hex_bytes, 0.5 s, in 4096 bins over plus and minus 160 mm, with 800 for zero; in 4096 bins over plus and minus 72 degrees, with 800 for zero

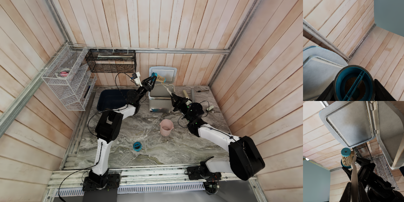R 151 585 506, -52 -7 85, -38 91 -16, 9. L 29 531 610, 64 -51 58, 22 -60 -77, 56. Camera 865, 2 79 62, 100 -3 0

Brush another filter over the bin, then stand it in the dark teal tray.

7348A48047B57A87C4FFF77187D8768268617E5D45
